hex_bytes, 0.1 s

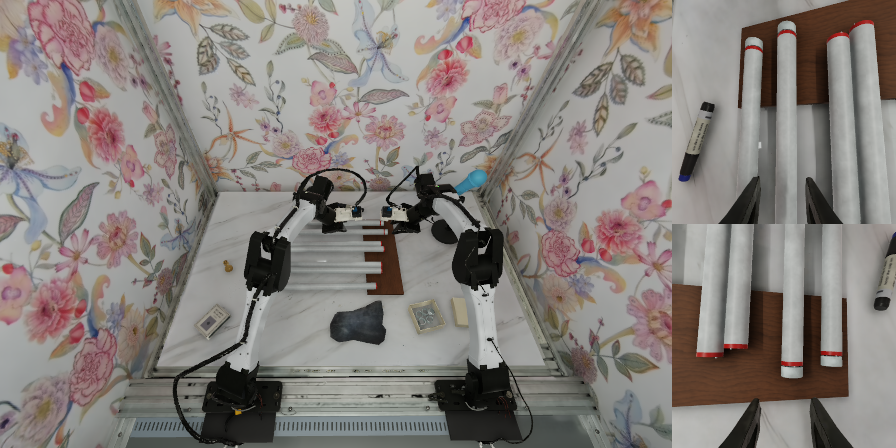R 213 818 656, -50 85 16, -1 -19 98, 35. L 29 813 660, 56 80 24, -1 29 -96, 33. Camera 887, 0 77 63, 100 0 0

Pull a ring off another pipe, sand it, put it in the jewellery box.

7EC8038257F57F77FF9ED7EA80081880A7FD7FFA93
